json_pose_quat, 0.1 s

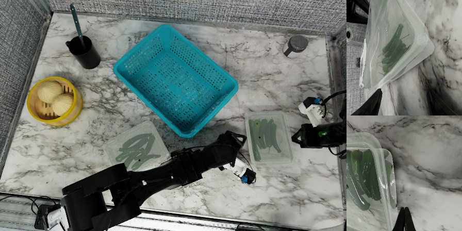R 321 -375 53, 4 30 -95, 13 -95 -29, 0. L 284 -198 37, 43 -73 -53, -59 21 -78, 65. Camera 148 -3 756, 28 3 -96, 11 -99 0
{"right": {"position": [0.321, -0.375, 0.053], "rotation": [0.150, -0.986, -0.061, -0.031], "gripper": 0.000}, "left": {"position": [0.284, -0.198, 0.037], "rotation": [0.030, -0.400, 0.777, -0.484], "gripper": 0.065}}

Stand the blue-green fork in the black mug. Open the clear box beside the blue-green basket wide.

{"right": {"position": [0.316, -0.370, 0.050], "rotation": [0.154, -0.986, -0.064, -0.023]}, "left": {"position": [0.280, -0.194, 0.022], "rotation": [0.032, -0.404, 0.788, -0.463]}}
